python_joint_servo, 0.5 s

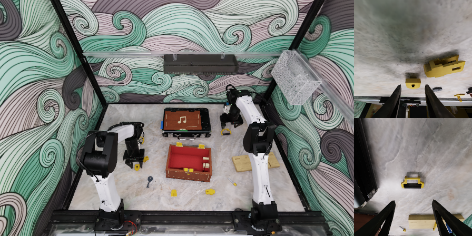R joints 5 146 140 -86 0 -1, 480 -263 72, -1 0 -100, 11 -99 0, 73. L joints -8 110 68 -67 4 -11, 252 260 27, -32 -2 -95, 8 -100 0, 46. Camera -139 40 871, 65 1 -76, 0 -100 0
right.servo_j([0.086, 2.541, 2.439, -1.494, -0.004, -0.025])
right.gripper.move(0.073)
left.servo_j([-0.132, 1.921, 1.185, -1.163, 0.066, -0.198])
left.gripper.move(0.046)

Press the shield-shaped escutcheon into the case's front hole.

right.gripper.move(0.074)
left.servo_j([-0.135, 1.922, 1.175, -1.141, 0.066, -0.210])
left.gripper.move(0.045)
